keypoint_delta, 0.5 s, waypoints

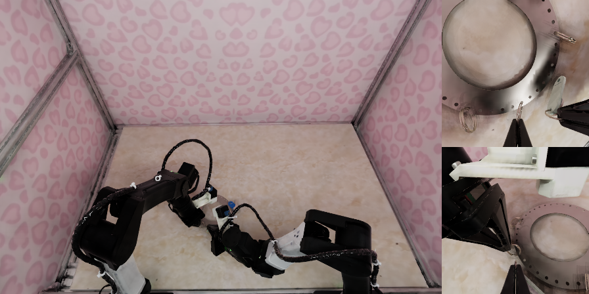R -47 831 342, -64 44 63, 76 31 57, 2. L -95 846 366, 29 95 -12, 60 -28 -75, 2. Camera 879, -1 77 64, 100 1 0

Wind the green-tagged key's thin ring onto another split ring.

R497501506498497500490495496 L500499500498502504503499497
